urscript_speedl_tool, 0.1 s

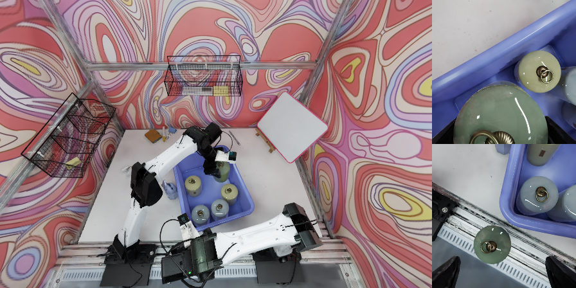R -85 699 131, -25 87 42, 87 2 49, 93. L 17 709 445, 46 89 -9, -22 1 -98, 81. Camera 881, 0 77 64, 100 1 0

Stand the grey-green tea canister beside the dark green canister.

speedl(in_tool([0.006, 0.100, 0.010, -0.16, -0.01, 0.27]), a=5) # right
rq_move(1) # right
speedl(in_tool([0.027, 0.039, -0.085, 0.01, 0.02, -0.08]), a=5) # left
rq_move(103) # left
